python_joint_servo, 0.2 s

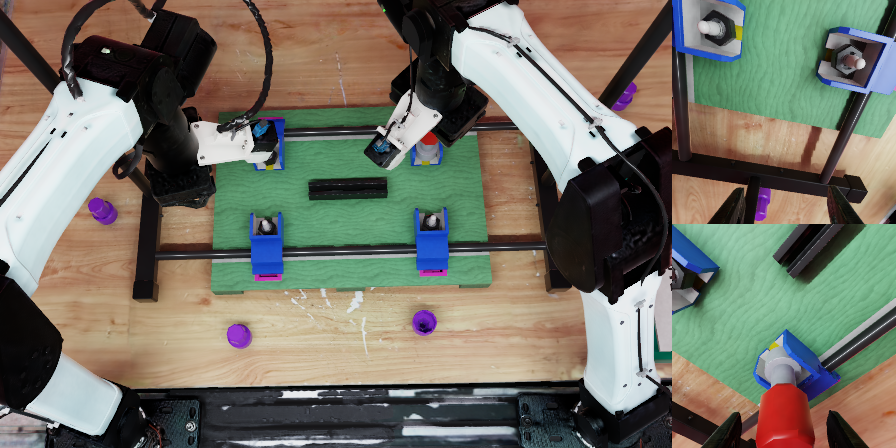R joints 30 125 116 -81 1 -106, 375 -105 111, 1 -2 -100, 71 70 -1, 55. L joints -20 99 84 -76 -1 57, 294 201 133, 0 0 -100, -97 -23 0, 49. Camera -7 3 846, 32 3 -95, -1 -100 -3
right.servo_j([0.518, 2.182, 2.018, -1.411, 0.015, -1.847])
right.gripper.move(0.055)
left.servo_j([-0.355, 1.727, 1.474, -1.321, -0.013, 0.998])
left.gripper.move(0.049)

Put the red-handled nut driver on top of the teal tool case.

right.servo_j([0.510, 2.174, 2.025, -1.423, -0.004, -1.883])
right.gripper.move(0.056)
left.gripper.move(0.050)
